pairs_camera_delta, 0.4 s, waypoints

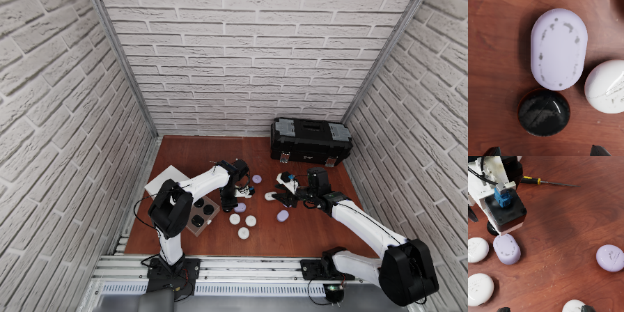R 182 152 807, -79 4 61, 41 -70 59, 43. L -26 212 863, -2 64 77, 17 76 -63, 57. Camera 877, 2 -63 -78

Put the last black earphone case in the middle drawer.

R: position x=+0 y=+0 z=+0 rotation rx=-0.1 ry=+0.0 rz=+0.0 grip=+1 | L: position x=-3 y=+35 z=+43 rotation rx=+0.2 ry=-0.3 rz=+0.1 grip=-1
